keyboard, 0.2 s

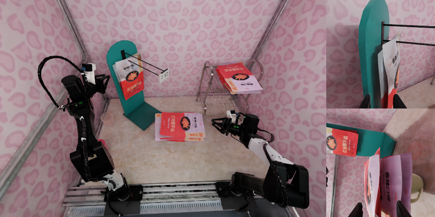R 303 667 471, -79 25 57, 32 95 3, 37. L -303 426 595, 41 1 91, 91 -2 -41, 27. Camera 870, 0 75 66, 100 0 0

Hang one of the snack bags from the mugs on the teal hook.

R> a5 k2 q2 j4 x1 L> r1
